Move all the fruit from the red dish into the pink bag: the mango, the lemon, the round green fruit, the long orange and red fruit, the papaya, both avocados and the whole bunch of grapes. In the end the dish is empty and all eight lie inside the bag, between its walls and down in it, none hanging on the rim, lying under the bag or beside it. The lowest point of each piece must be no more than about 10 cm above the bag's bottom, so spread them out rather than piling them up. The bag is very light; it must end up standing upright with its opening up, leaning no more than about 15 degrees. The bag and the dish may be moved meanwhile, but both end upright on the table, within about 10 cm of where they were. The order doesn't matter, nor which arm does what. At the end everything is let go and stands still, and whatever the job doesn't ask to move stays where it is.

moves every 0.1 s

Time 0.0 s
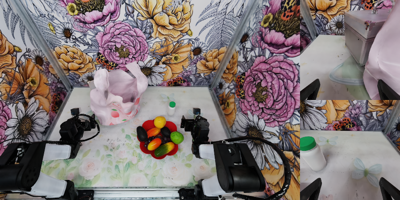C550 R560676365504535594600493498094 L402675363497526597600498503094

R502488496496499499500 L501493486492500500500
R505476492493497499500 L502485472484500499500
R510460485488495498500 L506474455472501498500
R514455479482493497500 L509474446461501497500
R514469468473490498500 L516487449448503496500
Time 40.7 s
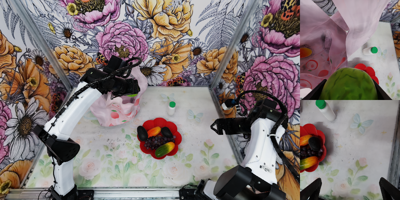C550 R581646331476587544597517520094 L475627371537575554592463489070

L472487529500482485500
L485488517501488489500
L495489508502494492500
L501491502502497494500
L501492500502499495500
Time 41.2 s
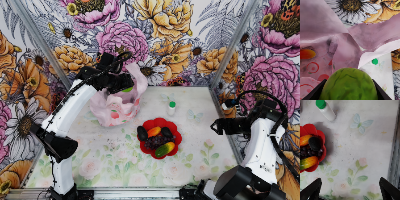C550 R581646331476587544597517520094 L469626377536573558590455501070

L502491499502499496500
L502488498502500496500
L501486498503500497500
L499487498503500497500
L499488498503500498500
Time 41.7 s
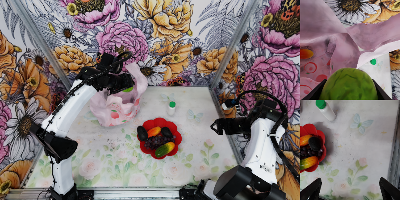C550 R581646331476587544597517520094 L469625377538572559588453501070

L499491498
L500498499
L500504500
L500506501
L500506501
L500506501
L500506501
L500506501
L500506501
L501506501
L500505501
L500505501
L500505501
L501505500
L501505500
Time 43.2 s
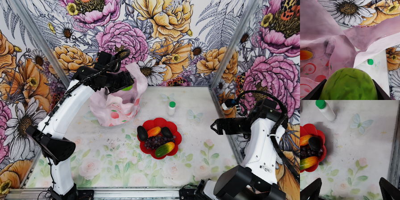C550 R581646331476587544597517520094 L469623377539570560588452500070

L500504501
L500502501
hold
hold
L499498499
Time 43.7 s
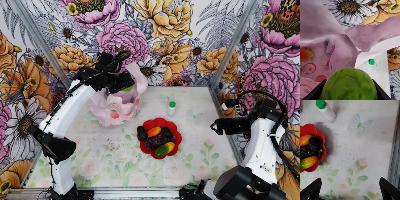C550 R581646331476587544597517520094 L469624377538571560588452500070

L499498499
L487508508498495502500
L474517517496490505500
L462540520490486511500
L453558520485483516500
L457572506479484521500
L463576492476487523500
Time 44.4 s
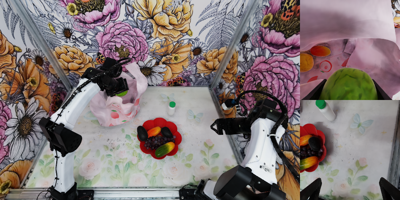C550 R581646331476587544597517520094 L458644382518585549593469521070

L469575480474490523500
L470573474473492523500
L472573472474494522500
L473575472474495521500
L477568476479496517500
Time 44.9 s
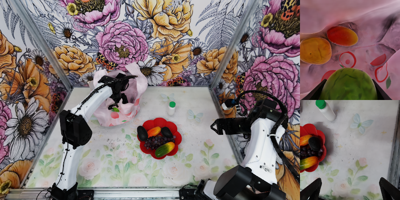C550 R581646331476587544597517520094 L450674376492598519594501533070

L481560482485498513500
L486541488491498509500
L490526496496499506500
L494514501499499504500
L494511500499499503500
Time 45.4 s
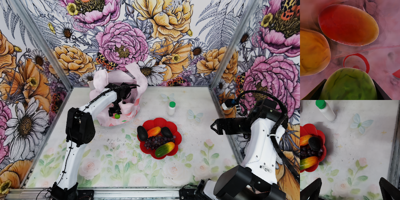C550 R581646331476587544597517520094 L447687373486599509594510533070

L493509498498500504500
L493509496498500504500
L493507495498500504514
L493506495498500504511
L493503496498500504506
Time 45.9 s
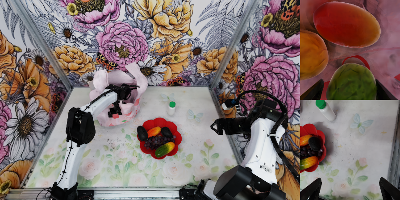C550 R581646331476587544597517520094 L447689373486599509594510533082

L494502496498500504500
L494502497498500503500
L496502497498500503500
L497502497
L498501497
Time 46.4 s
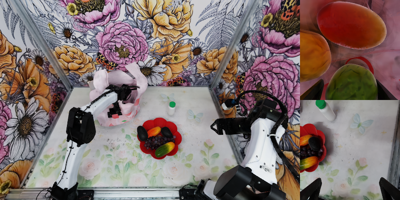C550 R581646331476587544597517520094 L446690372483598508593514533081

hold
L501497501
L501497502
L501497502
L501498501
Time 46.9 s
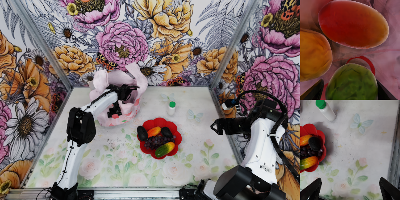C550 R581646331476587544597517520094 L446690372482598507593515533081

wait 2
L503483502503500498500
L506467502506501497500
L511443506511503493500
L515421509516505490500
L522403514523508484500
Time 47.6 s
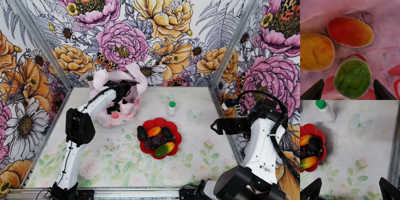C550 R581646331476587544597517520094 L448679375486598516594508533081

L527395517527512480500
L530397513528516478500
L534403513528519478500
L539408505528523479495
L543407499528525479495
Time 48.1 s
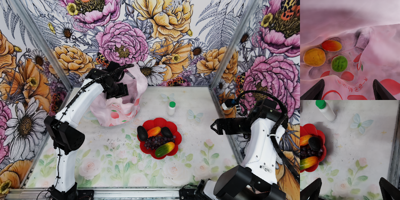C550 R581646331476587544597517520094 L456645379512589545596479516078

L551415479524531483492
L556423463520535486492
L559444446513538492492
L559462435506540495494
L554481428499541498500
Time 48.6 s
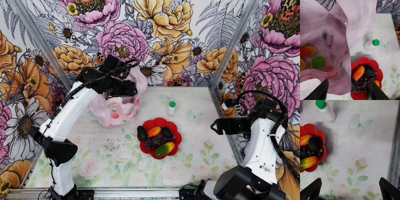C550 R581646331476587544597517520094 L476626363541579546591469473066

L547494423493541499500
L543507425488539500500
L541516427485537499500
L541533438482534501500
L543552449479531503500
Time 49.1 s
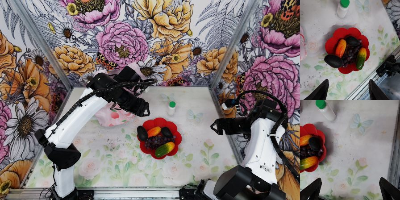C550 R581646331476587544597517520094 L490630339550585515575466444066

L543571460478527505500
L542576465479524505500
L537568467483521501500
L536557470488519496500
L531544475493516491500
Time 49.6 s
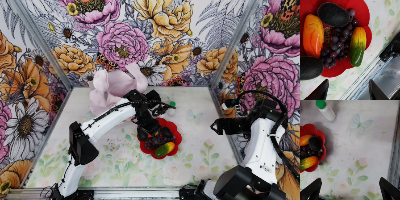C550 R581646331476587544597517520094 L503660326537591479564459436065

L529534480497514487500
L524519489499510487500
L519503495500507488500
L517490499501505488500
L512490498500504491500
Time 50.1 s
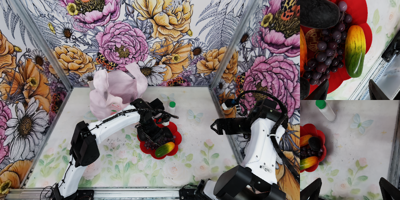C550 R581646331476587544597517520094 L507671322538588473556454431065

L510491497500503492500
L509491497500503493500
L508492497500502494500
L505494497500502496500
L502495497500501497500
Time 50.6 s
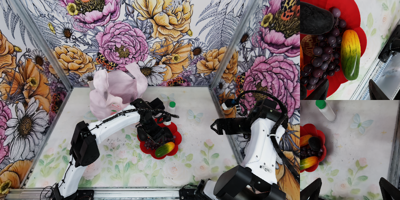C550 R581646331476587544597517520094 L510670322543586471552451430065

L500496497
L499497498
L499495499
L499495499
L499496500
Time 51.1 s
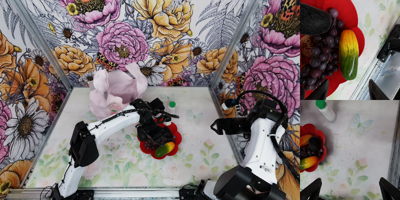C550 R581646331476587544597517520094 L510670322544585471551450430065

hold
hold
L499502500
L499502500
L499502500
L499502500
L499502500
L499502500
L499502500
L499502500
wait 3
L503516491500501500500
L505530481501502500500
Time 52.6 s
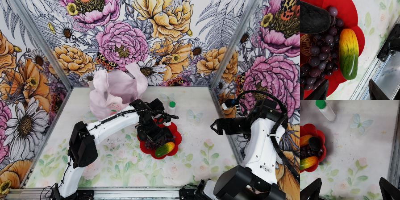C550 R581646331476587544597517520094 L510670321544585471551450430065

L512540476502503499500
L521537481504502496500
L524523494506501494500
L522514504506499493500
L516509507505498495500
